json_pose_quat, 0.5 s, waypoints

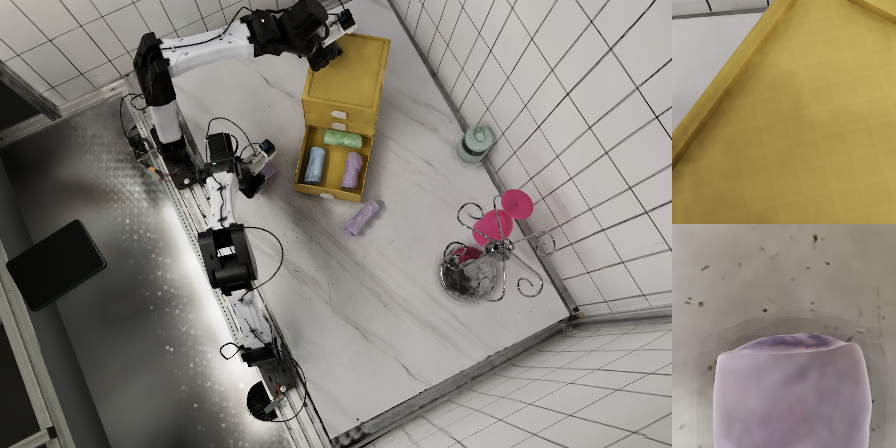R 177 132 30, 39 10 -91, 34 -94 4, 30. L 486 265 236, 69 -6 -73, -8 -100 0, 0. Camera 163 -364 1391, 10 20 -97, 89 -45 0
{"right": {"position": [0.177, 0.132, 0.030], "rotation": [0.014, -0.963, -0.172, -0.207], "gripper": 0.030}, "left": {"position": [0.486, 0.265, 0.236], "rotation": [0.014, 0.928, -0.039, 0.370], "gripper": 0.000}}

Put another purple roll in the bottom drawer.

{"right": {"position": [0.176, 0.136, 0.074], "rotation": [0.032, -0.962, -0.172, -0.209], "gripper": 0.014}, "left": {"position": [0.483, 0.265, 0.227], "rotation": [0.011, 0.934, -0.041, 0.354]}}
